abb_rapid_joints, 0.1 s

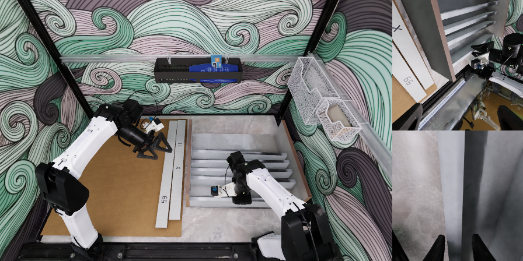R joints 19 77 48 -60 1 -71, 197 -239 80, 3 0 -100, 100 -1 3, 34. L joints -21 106 108 -84 47 -9, 294 61 265, -17 -72 -67, -18 -65 74, 93. Camera -127 -75 895, 65 1 -76, 0 -100 -1
T_ROB_R: MoveAbsJ [18.6,76.6,47.7,-60.0,0.7,-70.5], vmax, fine, tool0;
T_ROB_R: g_MoveTo 33.6;
T_ROB_L: MoveAbsJ [-20.9,106.0,107.6,-84.0,47.1,-9.0], vmax, fine, tool0;
T_ROB_L: g_MoveTo 93.2;

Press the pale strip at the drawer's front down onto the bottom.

T_ROB_R: MoveAbsJ [18.4,74.6,51.9,-67.0,0.4,-70.7], vmax, fine, tool0;
T_ROB_R: g_MoveTo 33.7;
